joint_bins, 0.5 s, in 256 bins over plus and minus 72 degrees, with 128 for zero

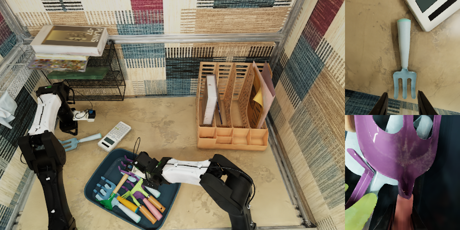R joints 57 110 67 -24 11 -18, 261 37 21, 36 23 -90, 90 -33 28, 22. L joints 10 136 136 -88 -1 85, 458 391 108, 1 3 -100, -96 -27 -2, 40. Camera -115 -55 899, 63 -1 -78, -3 -100 -1

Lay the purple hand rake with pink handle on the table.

129 112 146 94 128 129 0 128 128 128 128 128 128 110
